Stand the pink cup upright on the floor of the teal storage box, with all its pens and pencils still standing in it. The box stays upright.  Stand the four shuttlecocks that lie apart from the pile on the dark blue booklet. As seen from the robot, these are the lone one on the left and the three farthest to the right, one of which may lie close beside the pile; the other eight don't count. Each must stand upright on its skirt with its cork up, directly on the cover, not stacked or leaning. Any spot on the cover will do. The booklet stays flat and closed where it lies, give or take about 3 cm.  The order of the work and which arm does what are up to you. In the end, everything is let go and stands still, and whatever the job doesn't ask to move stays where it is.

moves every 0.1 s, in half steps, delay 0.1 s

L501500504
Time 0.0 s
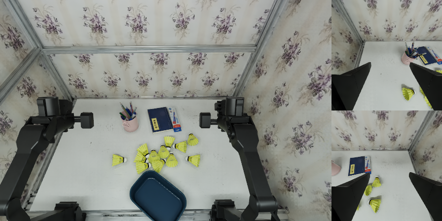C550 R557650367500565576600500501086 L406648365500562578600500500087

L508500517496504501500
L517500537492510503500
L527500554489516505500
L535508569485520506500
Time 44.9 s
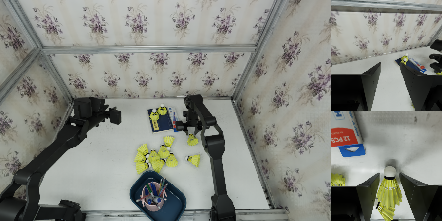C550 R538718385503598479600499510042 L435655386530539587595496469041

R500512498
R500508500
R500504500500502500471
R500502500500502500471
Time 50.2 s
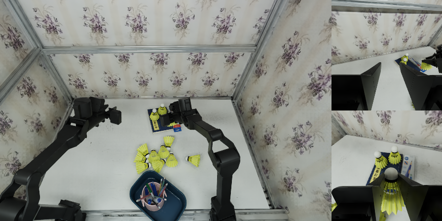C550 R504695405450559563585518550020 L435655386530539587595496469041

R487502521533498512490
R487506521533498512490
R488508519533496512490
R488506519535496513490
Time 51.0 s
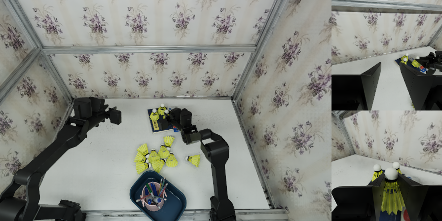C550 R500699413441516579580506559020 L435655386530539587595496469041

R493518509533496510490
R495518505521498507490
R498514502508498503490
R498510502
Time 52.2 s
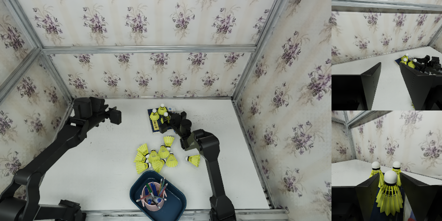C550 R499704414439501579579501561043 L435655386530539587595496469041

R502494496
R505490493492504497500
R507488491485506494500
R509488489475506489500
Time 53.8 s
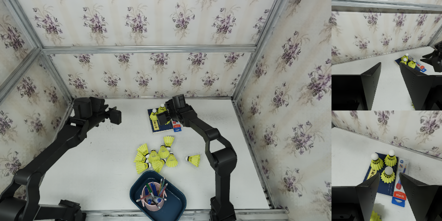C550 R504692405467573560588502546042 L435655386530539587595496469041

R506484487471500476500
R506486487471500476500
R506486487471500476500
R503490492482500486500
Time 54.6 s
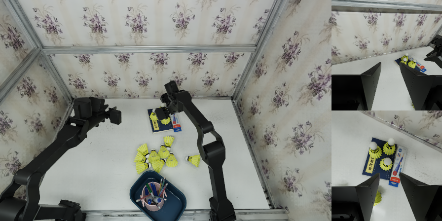C550 R506688403483590541588496547042 L435655386530539587595496469041

hold
R504512486497494494500
R515538449483484478500
R531564399467470457500
R549576353453454441500
R567572327442442434500
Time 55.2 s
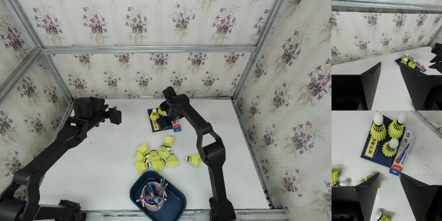C550 R511698385500598520575487565042 L435655386530539587595496469041

R579550327438436435500
R579524341439438444500
R567504376449450457500
R544498423465468473500
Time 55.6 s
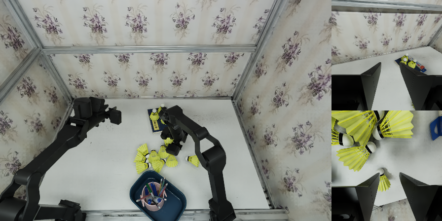C550 R527703352538591485535500594042 L435655386530539587595496469041

R518496470487488490500
R505498495
hold
hold
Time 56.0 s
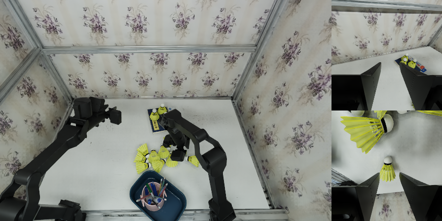C550 R528703350541590484531502595042 L435655386530539587595496469041

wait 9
R502510498
R504520499
R504526497
R504526497
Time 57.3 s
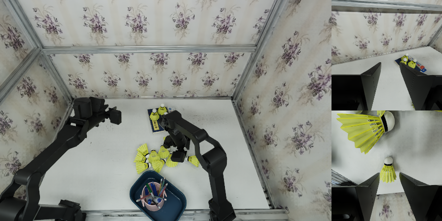C550 R529706350541590485532502595042 L435655386530539587595496469041

R507528495
R507528495
R506526497
R506526497498502500500
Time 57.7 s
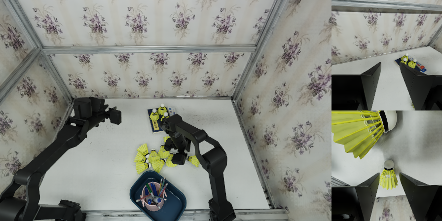C550 R530712349541590484532502595042 L435655386530539587595496469041

R506526497
R506526497
R507526495
R507526495
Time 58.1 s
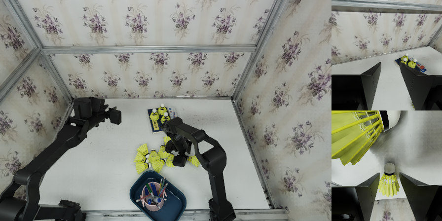C550 R532716348541590484533502594042 L435655386530539587595496469041

R504522497
R504516499
R504512499
R502508500500502500500
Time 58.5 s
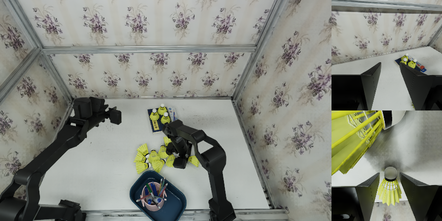C550 R532719348540590484533503594042 L435655386530539587595496469041

R500506500500502500470
R500504500500500500470
R500502500500500500484
R500500498500500500493
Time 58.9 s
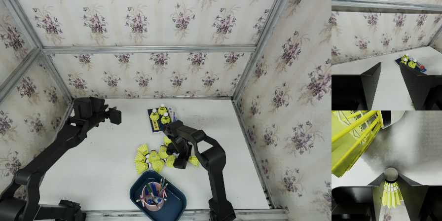C550 R533720348540590483533503594021 L435655386530539587595496469041

R500500498500500500493
R500502500500500500493
R496488503
R489474509500498500490
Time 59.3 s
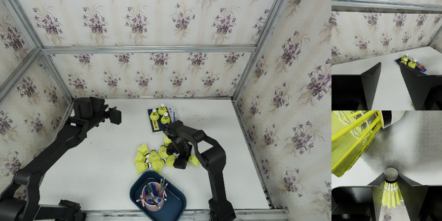C550 R532719348540590484533502594021 L435655386530539587595496469041

R479460519507498505490
R472452527517498510490
R465444536528500516490
R461440539534502519490
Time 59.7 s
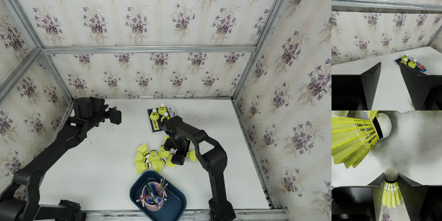C550 R527710352535593493532495595020 L435655386530539587595496469041

R458442541536502521490
R458444543536502521490
R458444543536504521490
R458444545533504522490
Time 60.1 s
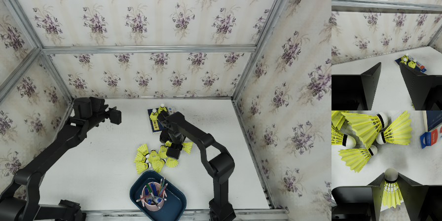C550 R519700361522596516536477590020 L435655386530539587595496469041

R460444545533504524490
R458442545533502524490
R458444545533504524490
R456444543533504524490
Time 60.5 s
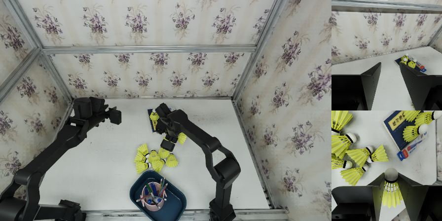C550 R510689370506593537543464583020 L435655386530539587595496469041

R460448541533504524490
R465452540533504524490
R481474522518502514490
R495492507505502505490
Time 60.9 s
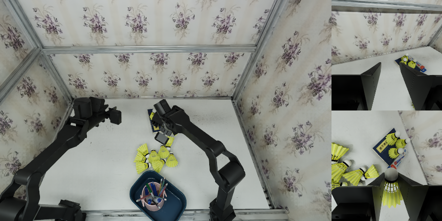C550 R503681378494583555551455573020 L435655386530539587595496469041

hold
hold
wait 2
R496502503501502504490
R488512515504510513490
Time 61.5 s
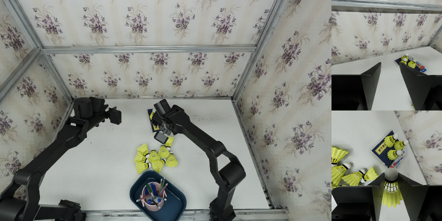C550 R503681378494583555552455573020 L435655386530539587595496469041

R474526527509520523490
R465534538512526534490
R462538541513530540490
R463538540512532544490
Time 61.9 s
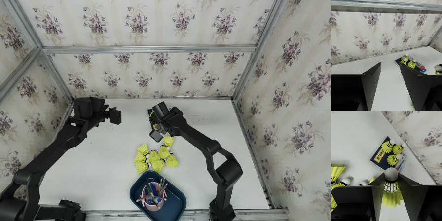C550 R497687384487577563572463559020 L435655386530539587595496469041

R467538534512530546490
R472532527511526542490
R479524519508520533490
R489514511503512521490
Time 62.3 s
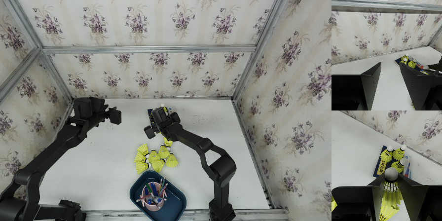C550 R492694390480567571589482541020 L435655386530539587595496469041

R496506503501504508490
hold
hold
hold
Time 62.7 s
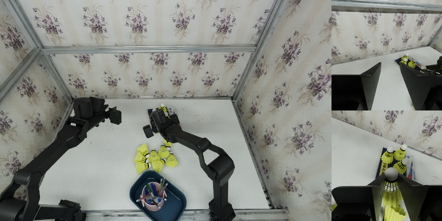C550 R491695390479566572591485539020 L435655386530539587595496469041

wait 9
R495502507507500505490
R492502517517500512490
R491506521520502515490
R491504523520502515490
R491504523518500514490
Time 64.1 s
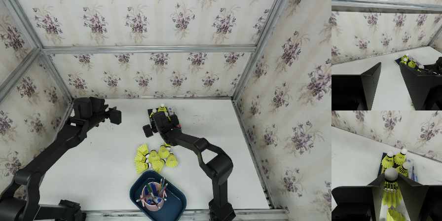C550 R489696394475555580592489537020 L435655386530539587595496469041

R491508521518500514490
R493510519520500515490
R492512517520500515490
R492514515518500514490
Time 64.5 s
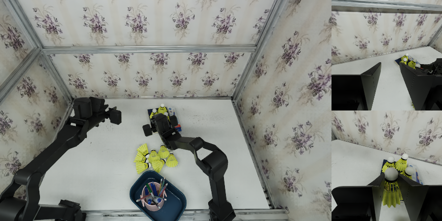C550 R487698399469539587593494536020 L435655386530539587595496469041

R494516515518500514490
R494516511520500515490
R497518510521500513490
R497518506511500507490
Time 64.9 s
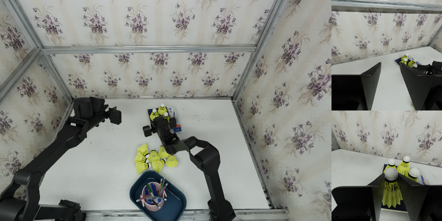C550 R486701401466525591593498536020 L435655386530539587595496469041

R499516504
R500514502
R500510502
R500504502
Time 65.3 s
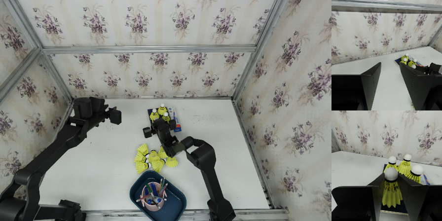C550 R486704401466524591593498536020 L435655386530539587595496469041

R502504502
R502502500500500500522
R500502500500500500522
R500502500500500500515
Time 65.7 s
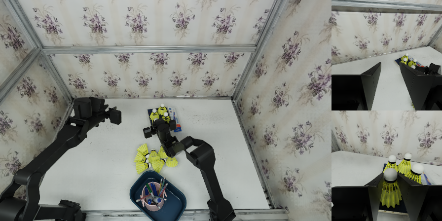C550 R486705401466524591593498535044 L435655386530539587595496469041

hold
R507488491
R514474482
R530460472496502498500
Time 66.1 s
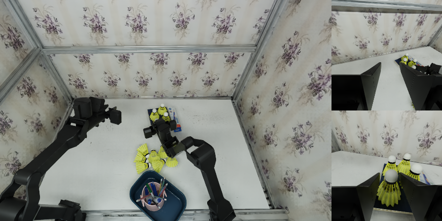C550 R488701399466524591593498535041 L435655386530539587595496469041

R541450467495502495500
R555444467491502495500
R563442466487502492500
R565440464485504492500
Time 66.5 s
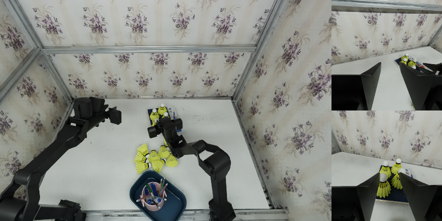C550 R497691393468530590594498534041 L435655386530539587595496469041

R565440466485504492500
R567442468485504494500
R569444467485504494500
R564446470485506494500
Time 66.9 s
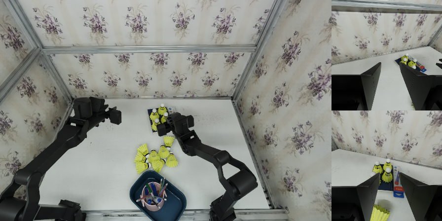C550 R512678386473542586595496531041 L435655386530539587595496469041

R558450475485506494500
R532472486490504497500
R511492495
hold
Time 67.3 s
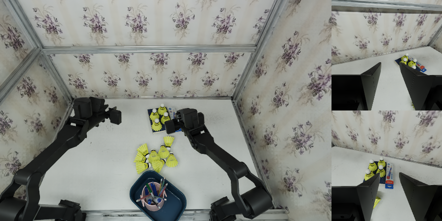C550 R517673384476548584595496530041 L435655386530539587595496469041

hold
hold
hold
hold
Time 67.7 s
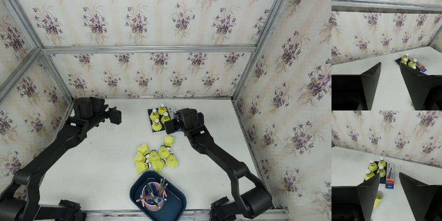C550 R517673384476548584595496530041 L435655386530539587595496469041

hold
hold
hold
hold
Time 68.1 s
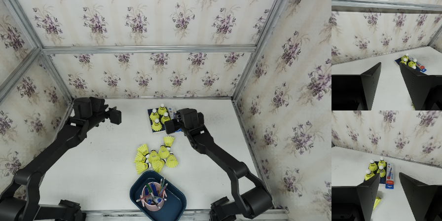C550 R517673384476548584595496530041 L435655386530539587595496469041

hold
hold
hold
hold
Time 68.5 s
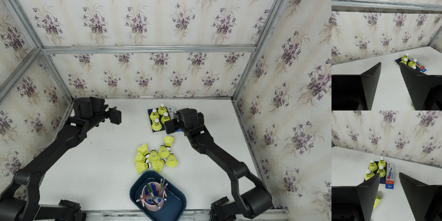C550 R517673384476548584595496530041 L435655386530539587595496469041

done
